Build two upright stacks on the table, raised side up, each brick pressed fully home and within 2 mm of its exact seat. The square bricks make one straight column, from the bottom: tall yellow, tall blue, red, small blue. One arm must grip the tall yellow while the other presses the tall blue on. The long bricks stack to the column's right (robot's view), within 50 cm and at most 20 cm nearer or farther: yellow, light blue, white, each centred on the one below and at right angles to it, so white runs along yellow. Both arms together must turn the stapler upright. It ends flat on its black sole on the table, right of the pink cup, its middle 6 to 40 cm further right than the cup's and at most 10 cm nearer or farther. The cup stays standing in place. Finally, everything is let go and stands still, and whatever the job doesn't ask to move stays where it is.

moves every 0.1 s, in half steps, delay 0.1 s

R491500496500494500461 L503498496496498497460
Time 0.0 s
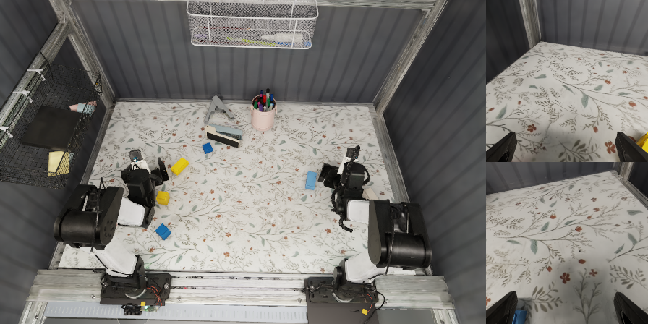C558 R584722384511551585598511481084 L415717387476531592597499526083

R479498490502490499461 L507494492493494495460
R455496478502476499479 L513486482483486489479
R433488470505462497500 L520476474475480482500
R415480465510452497500 L520474469466474477500
R406482463510448497500 L515488459457470477500
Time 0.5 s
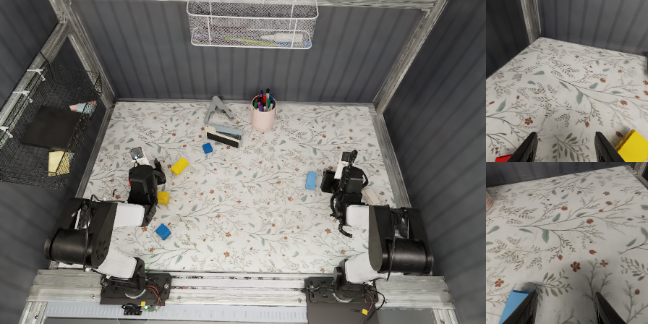C558 R577723380500551586599511494054 L420710385475537589595493530053

R428486474508460498500 L505518457458474484500
R428484474508458498500 L502530447451472485500
R424484471508456498500 L504524442451470483500
R434486473508462498500 L504504455464476487500
R427490468505460497500 L507490453468474485500
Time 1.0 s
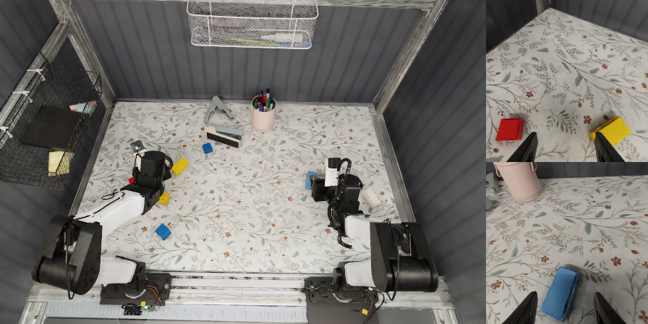C558 R563721374478547585597510520054 L424710381471559575590490543053

R423492463505456497500 L506492445462472483500
R434494469504464498500 L505490453467476488500
R432496463504460498500 L507488452466474486500
R425498460503456496500 L508500442459474485500
R437500465503464496500 L507504449462478488500
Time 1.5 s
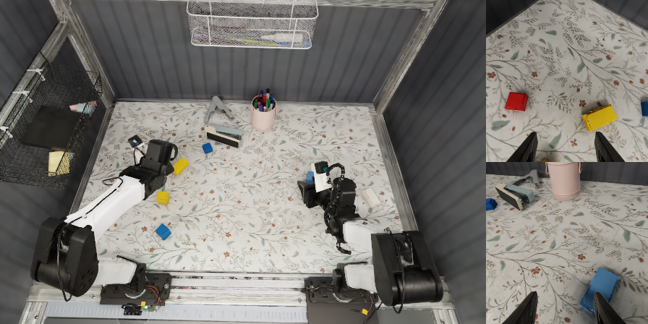C558 R550719369459545580591508542054 L427706376469573560582488556053

R432498461503460496500 L513498446461478486500
R428498456504458498500 L514498441458476484500
R438498462502464499500 L514496448464480487500
R433498458504460498500 L516492444462478483500
R428498456503456496500 L516492435458476484500
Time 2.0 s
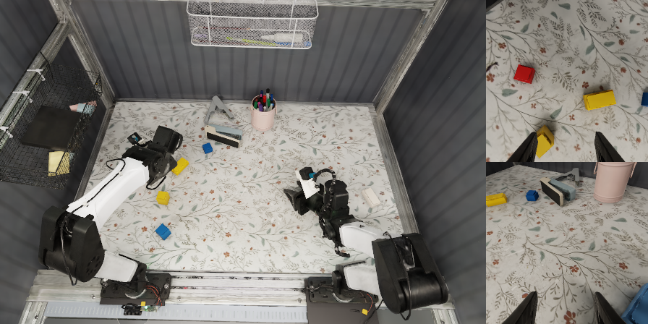C558 R538718363443543570579506561054 L431703372472585544573490567053

R440498463504464498500 L515494445461482486500
R435496461504462498500 L515492443461480486500
R437492465504462498500 L514494439461482486500
R438492467504464498500 L514490443464482487500
R444490475504466498500 L507492449470486491500
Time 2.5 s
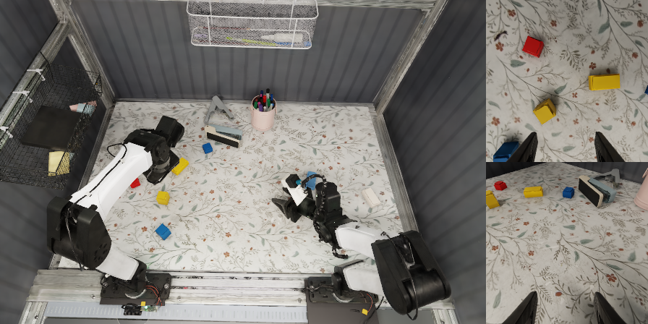C558 R525719354428543554561504579054 L435700367479594526564494576053

R451486483504470500500 L503496453475490495500
R456486484504474500500 L499498460479492498500
R461488486504478500500 L499498467482494500500
R467490488503480501500 L497496472482494500500
R471490492503484501500 L496496475485494501500
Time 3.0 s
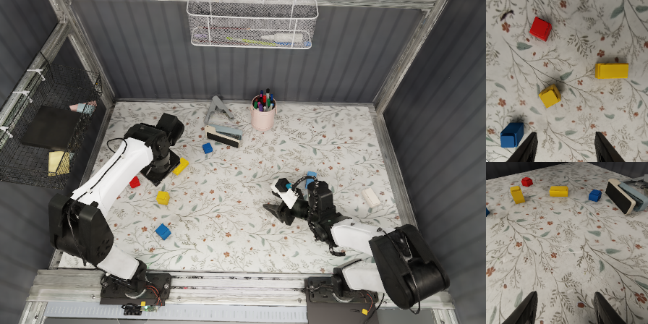C558 R519718351422543545551502586054 L436700364481596519562496579053

R474488493503484501500 L497496477488496502500
R473486491503484501500 L494496476488496504500
R473486491503484501500 L493496477488498504500
R476490492503486501500 L494496480490498503500
R482492496500490500500 L496500484492500502500
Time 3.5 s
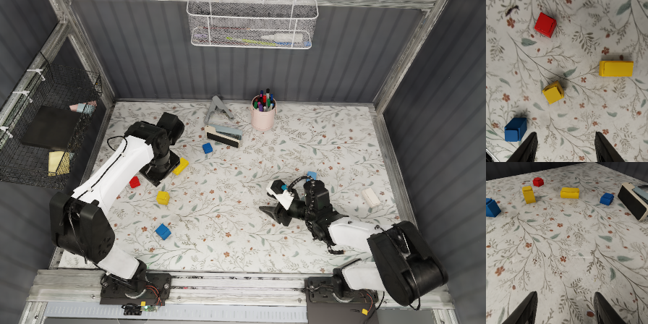C558 R515718349419543540545502589054 L436699362480597515560500580053

R487492500500492500500 L497500490
R489490501501494502500 L500500496
R489490501501494502500 L500500500
R489490501
R492492502
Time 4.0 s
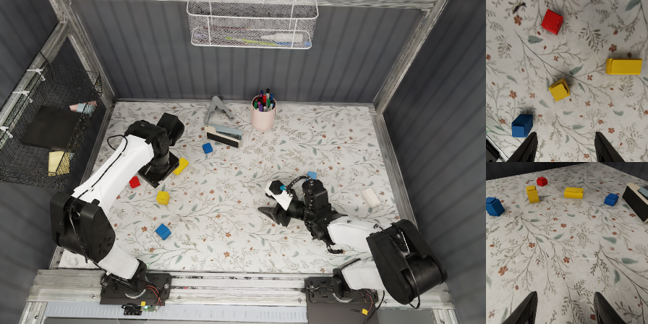C558 R515717349418543539544502590054 L436699361480597513560502580053

R494494501
hold
hold
hold
hold
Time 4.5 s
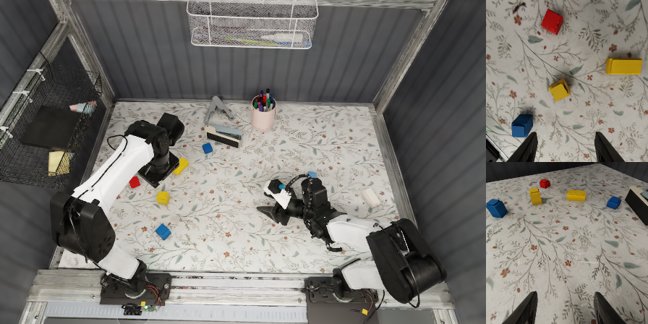C558 R514717349418542537542502591054 L436699361480597513560502580053

hold
L501506493498500496500
L502514481495500491500
L500530457486502482500
L502544434479504473500
L500532444484504477500
L504532442485506472500
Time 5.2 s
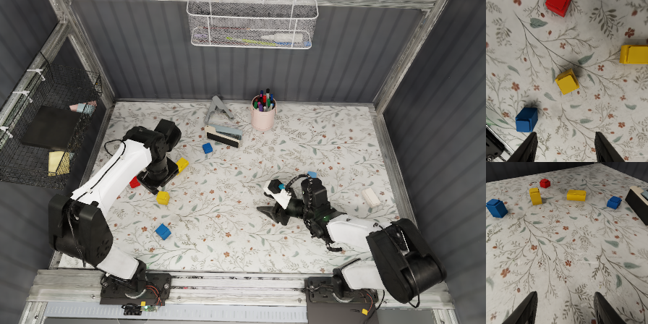C558 R514717349418542537542502591054 L436705353489599503560504580053

L508536437483508468500
L505536439484506472500
L508536437482506469500
L511538438482508469500
L507536440483508471500
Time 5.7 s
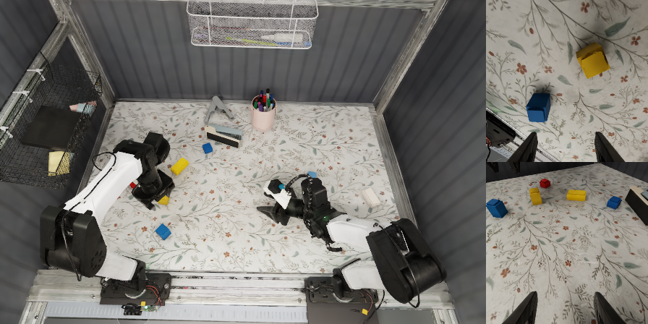C558 R514717349418542537542502591054 L436713342505600492562503578053

L510530445485508472500
L510524454489506474500
L510522459491506478500
L508518462492506480500
L507514470494504483500
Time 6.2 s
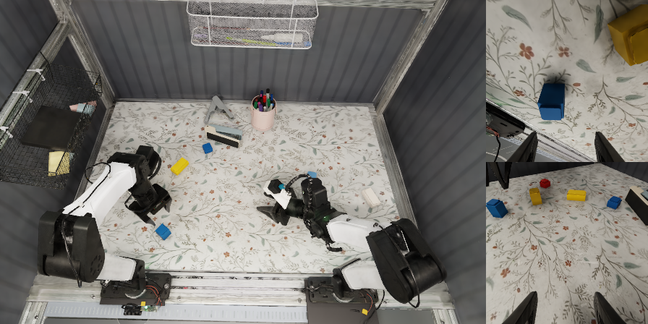C558 R514717349418542537542502591054 L436718334517597482565503576053

L504510473495504487500
L505510475496504488500
L505510475494502489500
L502510474494502489500
L502510474494502489500
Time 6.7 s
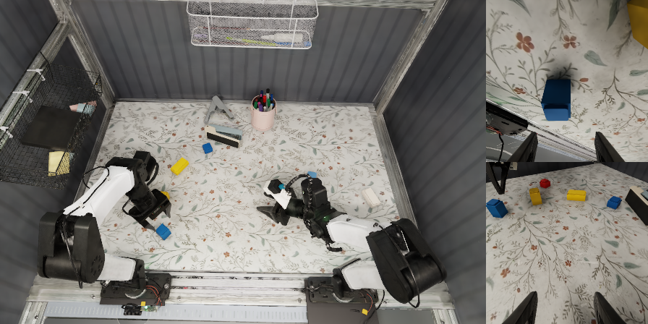C558 R514717349418542537542502591054 L437720331523595479566501575053

L502508479495502491500
L502504483496500493500
L503502487
L503502487
L503502487
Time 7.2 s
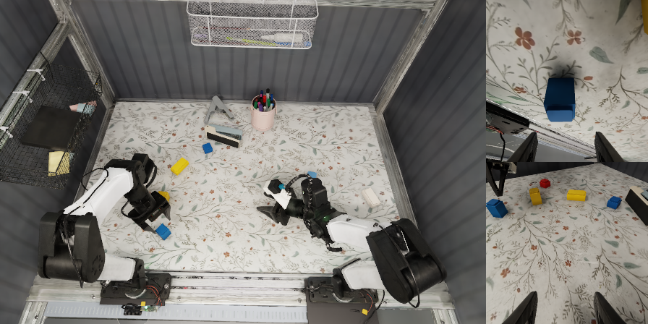C558 R514717349418542537542502591054 L437721330525594477566500575053

L502502486
L501500488
L501500493
L500498496
L500500496
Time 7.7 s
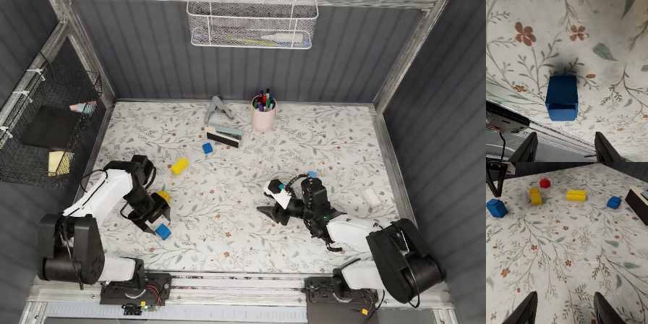C558 R514717349418542537542502591054 L437721329527594477566500575053

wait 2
L499510498
L498518501500496500500
L496536502
L497548508
L500548509
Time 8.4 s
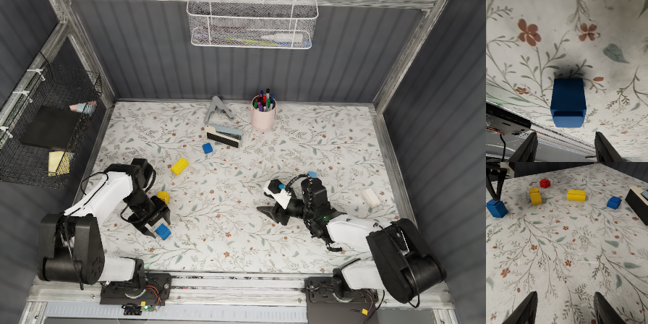C558 R514717349418542537542502591054 L437725326527593476565501576053

L501542511503498501500
L500532513
L501526515
L500518513
L501512511
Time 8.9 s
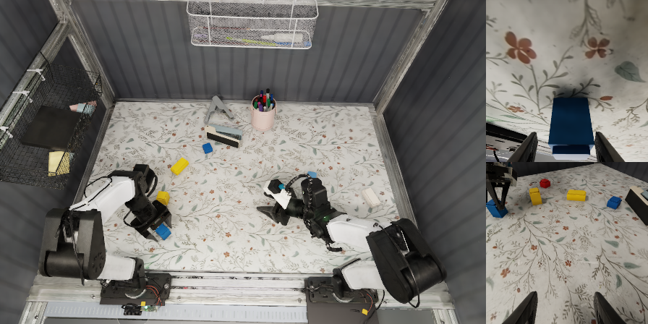C558 R514717349418542537542502591054 L437730327527593477565500576053

L500508509
L501508506
L500508504
L500508504498498501490
L499506503498498501490
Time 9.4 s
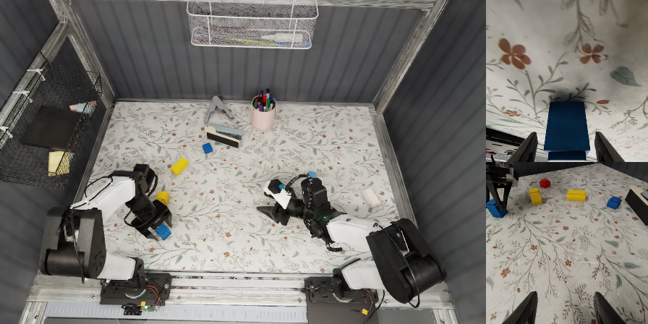C558 R514717349418542537542502591054 L437731327527593477565500576049

L499504503498498501494
hold
hold
hold
L500498500500500500466
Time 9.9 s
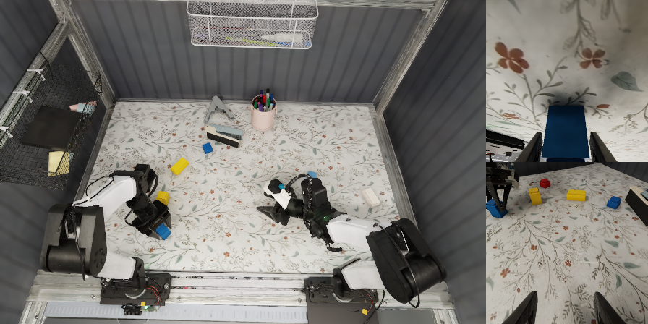C558 R514717349418542537542502591054 L437732328527593477564500577038

L500498500500500500466
L500500500500500500479
L500500500500500500479
L500500500500500500479
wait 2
R485500501 L500488500
R470502502501496502500 L500478500
R443504507501494502500 L499462507500496500490
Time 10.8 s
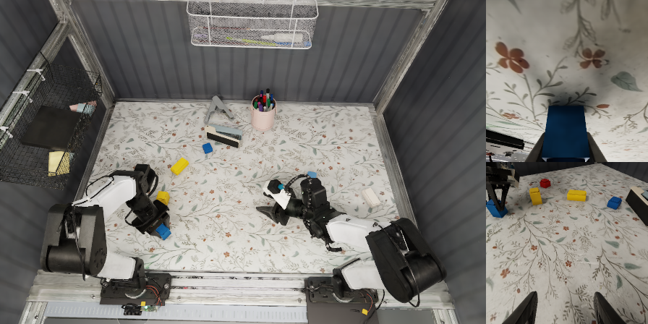C558 R512717349417543536540501591054 L437731327527593476564501577032

R428504513502494504500 L498448517503492501490
R421500516503494505500 L498442521503490501490
R421498521504494507500 L496446531500482500490
R420496523504496507500 L493452539498474501490
R416498521504494507500 L492456549497468499490
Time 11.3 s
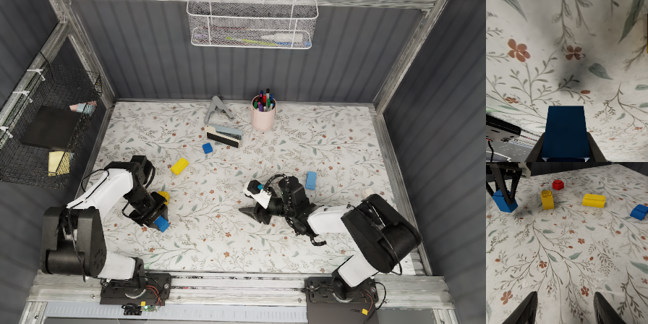C558 R495720350414542529533501594054 L436723334528594481558499582032

R442496514503498505500 L497470533495476498490
R444498513503498505500 L498474535495474498490
R438502514501496506500 L498474539496472497490
R420506514500494504500 L495470556497466499490
R442506510 L496476545499474498490
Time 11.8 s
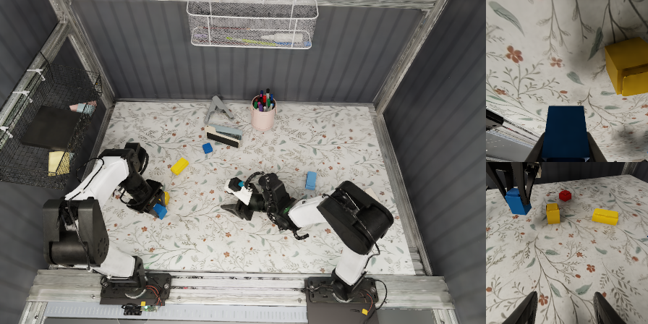C558 R478720352411539525526500596054 L434718345531594486541500591032

R444506509499496503500 L497480547499472498490
R438506512500494504500 L495484547498470496490
R420512514500492504500 L495484564499466498490
R441512508 L496486549499474498490
R442512505498494501500 L499494541501478497490
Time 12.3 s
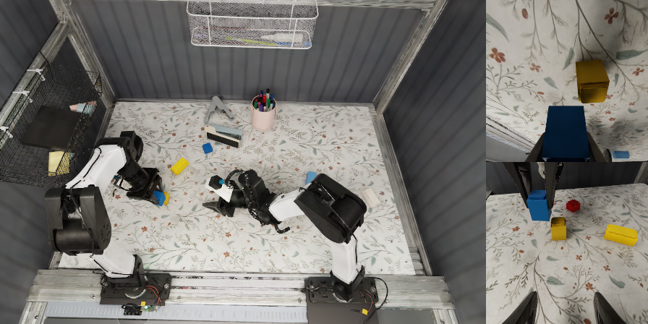C558 R465721354409536520521499598054 L432717353533594490526501597032

R438510507498494501500 L500500534501482497490
R422514511498492501500 L499504537504482498490
R445522503495494498500 L500502534504488498490
R456532502494496497500 L500500527506492499490
R462536501493498495500 L501498520506496499490
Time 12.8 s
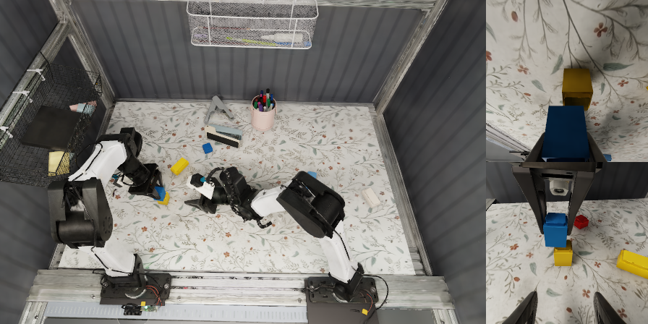C558 R452720356407532517516497599054 L432718356534594492517503599032

R459536503493498495500 L501500515
R462534501493498495500 L502500512
R471532501493498495500 L501502511
R481530503493500495500 L502502508
R488530502493500495500 L501502506
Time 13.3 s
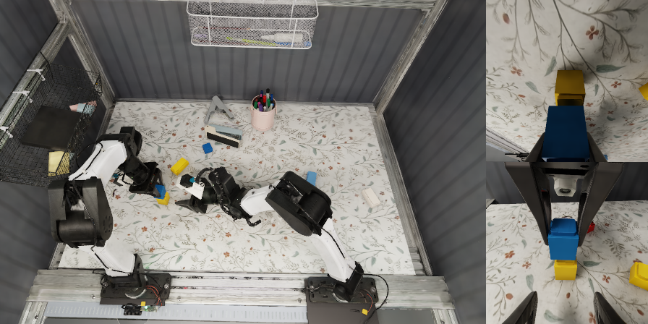C558 R444723357406532514514497599054 L432718358534594494516500599032

R489532501493500495500 L502502504
R488532499493500495500 L502502504
R488532499493500495500
R488532499493500495500
R493528499493502495500
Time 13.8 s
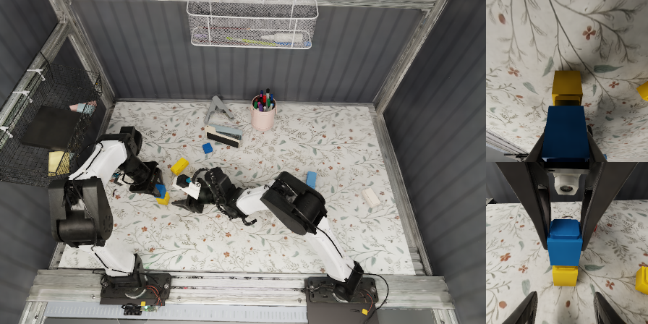C558 R441725357406532513513497599054 L432719358534594495516500599032

R499526498493502495500
R504524498495502494500
R504522498495502494500
R504522498495502494500
R504522498495500496500
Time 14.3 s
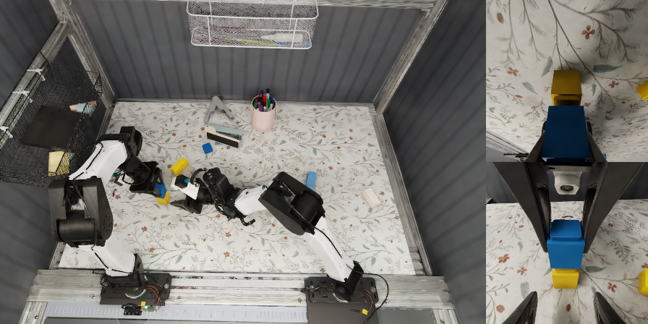C558 R440726357406532514514497599054 L432719359534594495516500599032

R504520498495500496500
R504516498
R502508499
hold
hold
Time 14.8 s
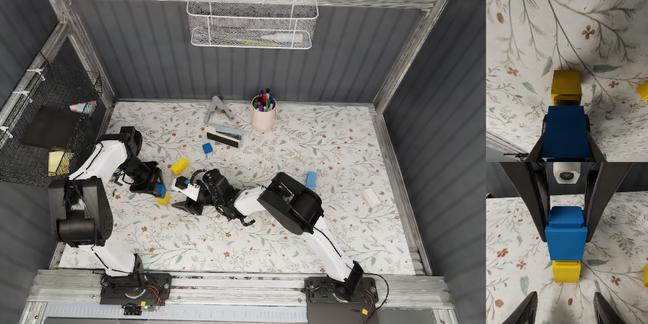C558 R441728357407535513514499599054 L432719359534594495516500599032

hold
R492504502
R484510504500502500500
R471516506
R466518504
R466518504
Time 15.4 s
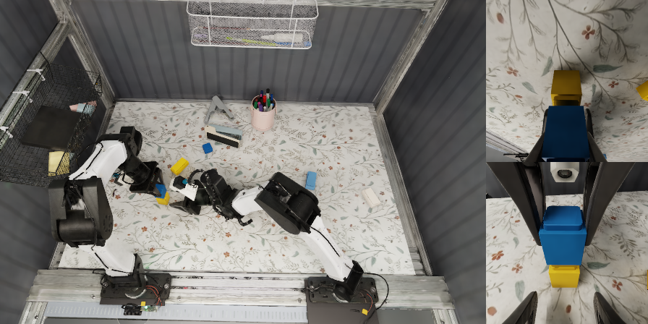C558 R437730358407534513514499599054 L432719359534594495516500599032

R477512503
R482508505
R484506504
R482506505
R486506503
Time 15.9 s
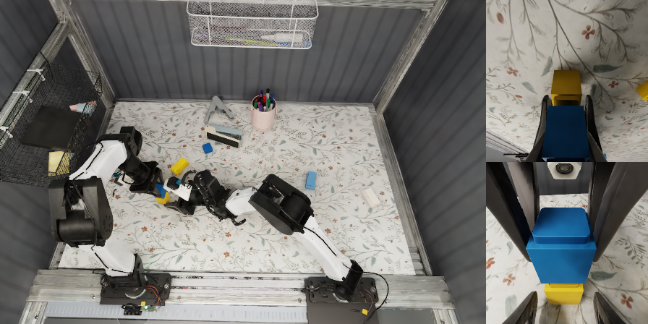C558 R433732359407534514514499599054 L432719359534594495516500599032

R488508499
R489508501
R491506500
R494506501
R497504499
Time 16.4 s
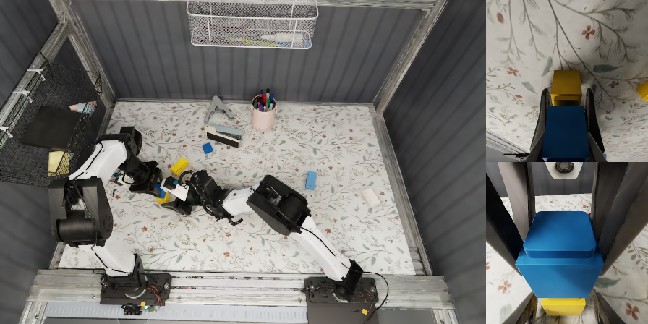C558 R431733359407534514514499599054 L432719358534594495516500599032

hold
hold
R498502501500502500490
R498502501500500500490
R498500501500500500494
hold
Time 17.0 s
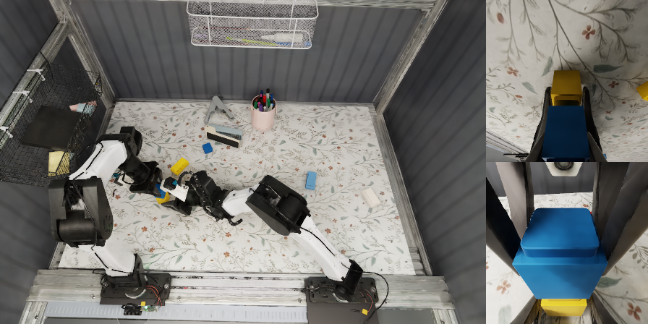C558 R431733359407535514515499599044 L432719358534594495516500599032

hold
hold
R500500500501500502467
R500500500501500502467
R500500500501500502480
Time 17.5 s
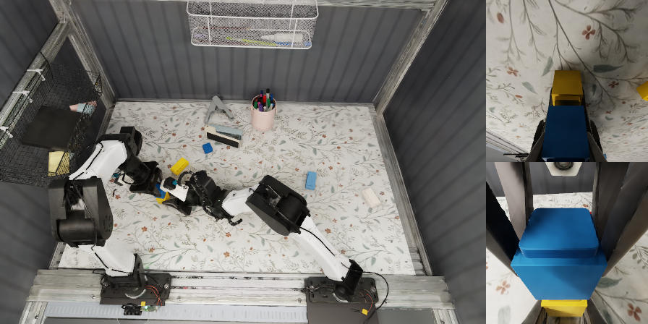C558 R431733359407535514515499599031 L432719358534594495516500599032

R500498500501500502480
R500498500501500502480
hold
hold
R500500500
R498502501
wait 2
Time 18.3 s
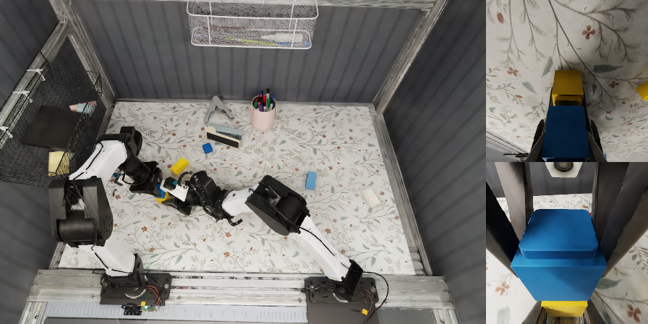C558 R430733359407534514515499599031 L432719358534594495516500599032

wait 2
L499502503
L499502503
L499506503
L499512503
L499510503
L500508504
L501504506
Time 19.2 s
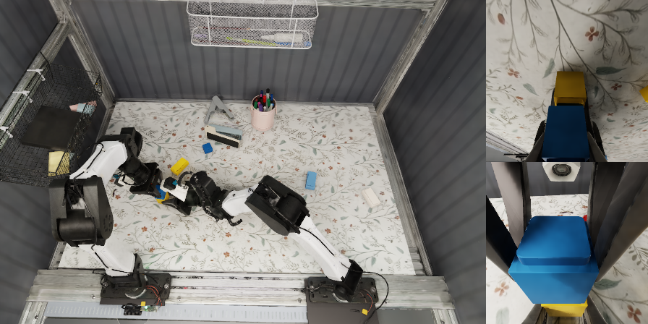C558 R430733359407533514515499599031 L432720358534594494516501599032

L501502506
L500502504
L500502504
L500502504
L500502504
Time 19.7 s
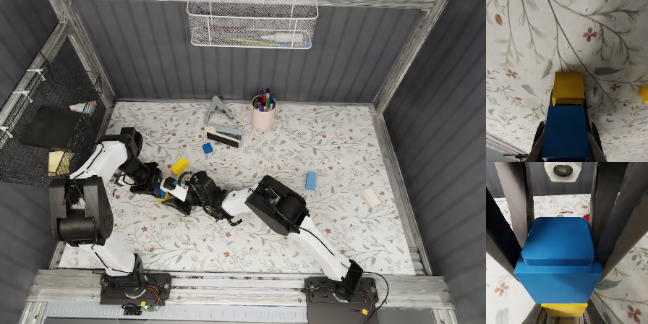C558 R430733359407534514515499599031 L432720359534594494516500599032

hold
hold
hold
hold
hold
L499500503
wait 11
L499500503
L500504500497500499490
L500506500
L499506498
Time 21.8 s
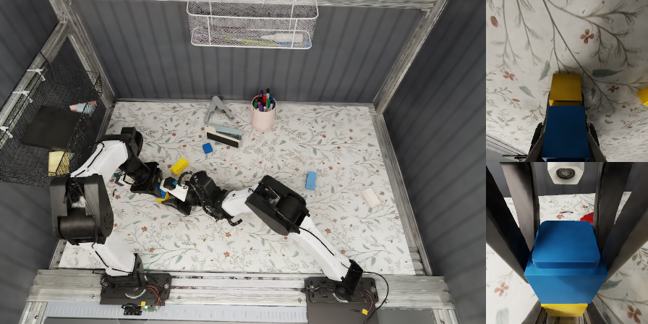C558 R430733359407534514515499599032 L432721359535594494516501599032

L501504497
L500506496
L499508494496500500490
L498512492495500503490
L495518491493502504490
L492522488492502506490
L486534487489502510490
L485542483488502511490
L481548481487502514490
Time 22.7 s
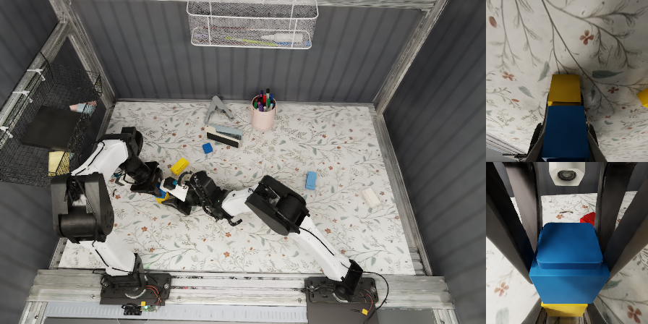C558 R430733359407534514515499599032 L432721360535594493516501599032

L480550479485502515490
L477556478485502515490
L475560477484502517490
L473566474483502520490
L470570473481502521490
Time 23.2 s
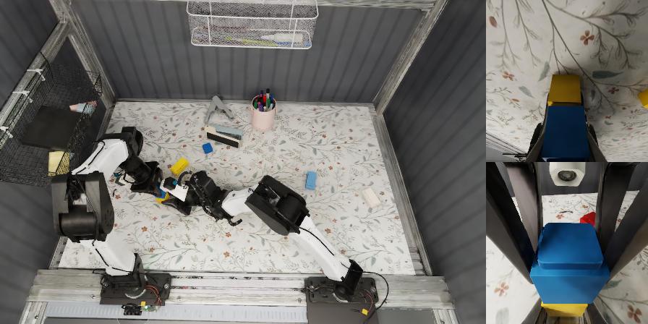C558 R430733359407534514515499599032 L432721360535593493516502599032

L469572471481504521490
L469572471481504521490
L469572471481504521490
L469572471481502521490
L469572471481502521490
L469572471482502523490
L469572471482504523490
L469572471482504523490
L469572471482504523490
L473560478485502519490
L477546487488502515490
L483534489490502512490
L487524493495502507490
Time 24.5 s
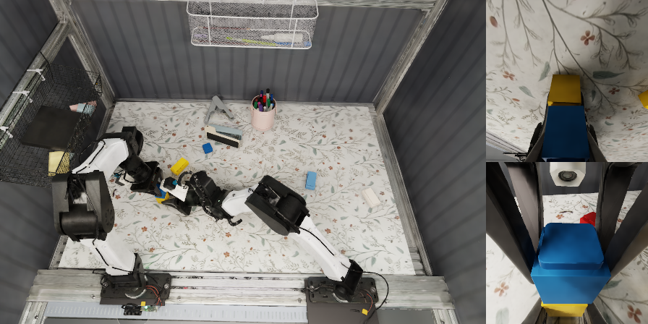C558 R430733359407534514515499599032 L432721360535593491516503599032

L494512497497500504490
L500502500501500502490
L498498501503500501490
L498494501505500502490
L498490501508500503490
L496486502508500503490
L496486502508500503490
L496486497506500503490
L498488496505500502490
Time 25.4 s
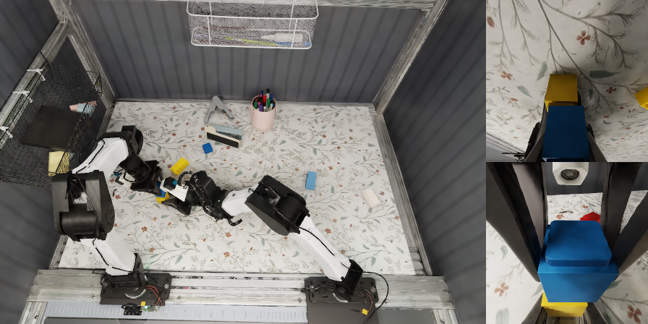C558 R430733359407534514515499599032 L432720360535593493515502599032

L498488496505500502490
L498490496
L498490496
L497492495
L497498495
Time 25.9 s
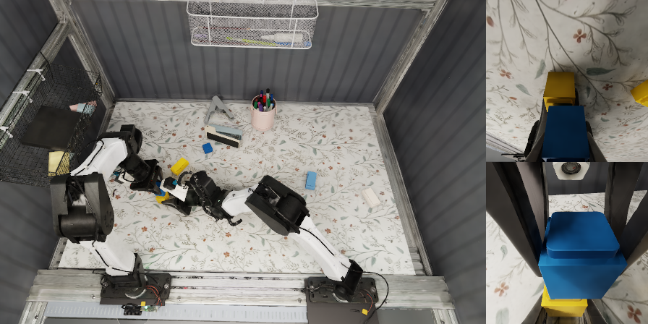C558 R430733359407534514515499599032 L432718361535594496515499599032

L497504495
L499506494
L500504496
hold
hold
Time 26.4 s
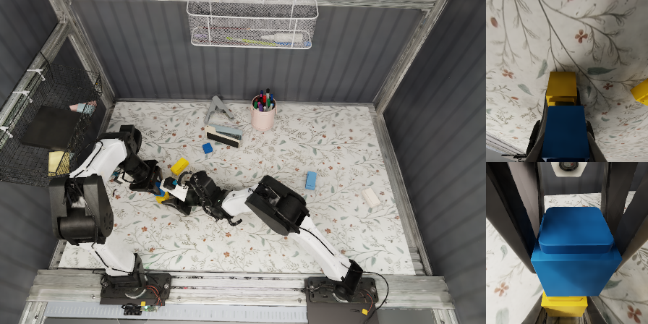C558 R430733359407534514515499599032 L431719360534594495515499599032

hold
L502502495
L504502491500502500490
L505504493
L504504498
L502502504
L502500504
L504498503
